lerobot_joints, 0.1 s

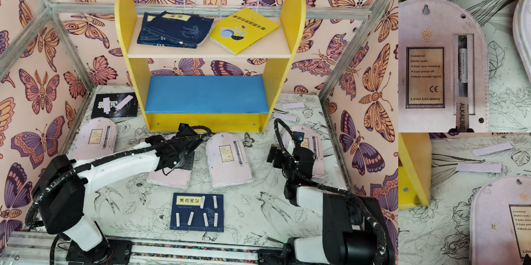R joints -1 83 21 36 4 3, 373 -320 86, 90 -8 -43, -10 -99 -3, 94. L joints -47 96 69 -40 -19 -36, 300 62 105, 47 -5 -88, -12 -99 -1, 9. Camera -98 -27 848, 57 4 -82, 6 -100 -1
{"right_j1.pos": -1.2, "right_j2.pos": 83.0, "right_j3.pos": 21.1, "right_j4.pos": 36.4, "right_j5.pos": 3.6, "right_j6.pos": 3.2, "right_grip.pos": 100, "left_j1.pos": -47.1, "left_j2.pos": 96.3, "left_j3.pos": 68.9, "left_j4.pos": -40.4, "left_j5.pos": -18.5, "left_j6.pos": -35.6, "left_grip.pos": 10}

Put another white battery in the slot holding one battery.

{"right_j1.pos": -1.2, "right_j2.pos": 83.0, "right_j3.pos": 21.1, "right_j4.pos": 36.4, "right_j5.pos": 3.6, "right_j6.pos": 3.2, "right_grip.pos": 100, "left_j1.pos": -46.1, "left_j2.pos": 99.6, "left_j3.pos": 70.4, "left_j4.pos": -42.7, "left_j5.pos": -15.1, "left_j6.pos": -35.9, "left_grip.pos": 0}
